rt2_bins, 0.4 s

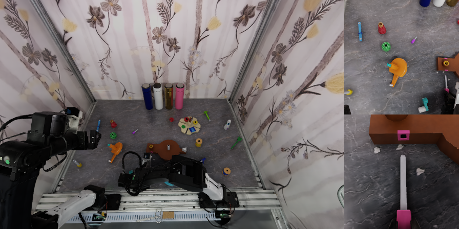R 168 71 19, 68 -6 -73, -11 -99 -2, 12. L 176 279 367, 67 -6 -74, -4 -100 4, 101. Camera -141 -59 877, 64 -1 -77, -2 -100 0

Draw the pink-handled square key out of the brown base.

0 128 128 129 128 127 128 255 128 128 128 128 128 128 0
